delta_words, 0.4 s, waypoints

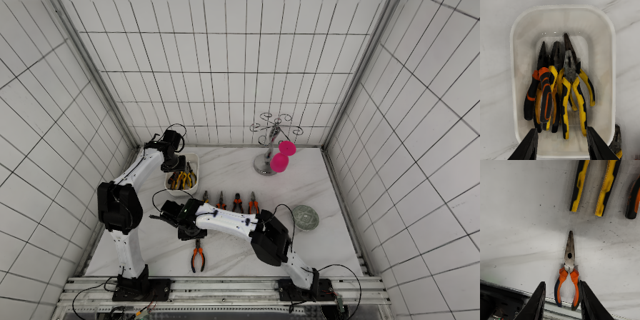R -181 800 294, -15 98 12, 98 13 16, 35. L -292 757 587, -5 93 36, 100 2 8, 47. Camera 899, 0 76 65, 100 0 0

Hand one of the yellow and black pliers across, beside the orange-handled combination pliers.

R right 31 up 26 away 27 tipleft 1 open 1 L right 24 down 47 away 22 tipnear 9 ccw 4 tipleft 5 open 1
